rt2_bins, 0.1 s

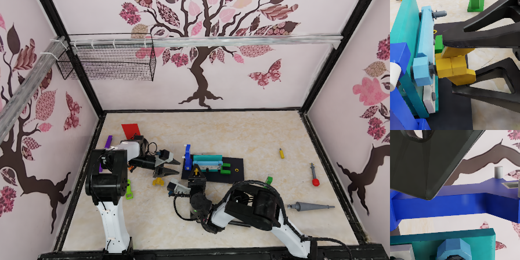R 322 52 88, 100 1 2, -1 -6 100, 49. L 338 134 86, -7 -94 -34, -99 11 -12, 35. Camera -126 64 894, 64 -1 -77, -3 -100 0

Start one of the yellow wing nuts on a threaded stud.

0 128 128 128 142 128 128 235 128 128 128 128 128 128 156
